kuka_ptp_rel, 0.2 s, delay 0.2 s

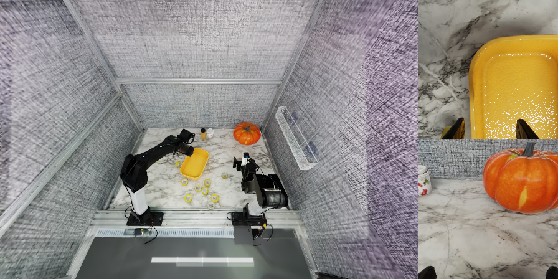R joints -1 89 12 63 -2 -2, 362 -307 98, 97 1 -24, 1 -100 3, 93. L joints -31 110 92 -48 -2 -7, 398 74 124, 37 -16 -91, -40 -91 0, 47. Camera -123 -70 878, 65 0 -76, 0 -100 0

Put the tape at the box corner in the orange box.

L: PTP_REL {A1 0.76, A2 1.11, A3 1.54, A4 -4.40, A5 0.00, A6 -11.01}
L: GRIP(65.5)
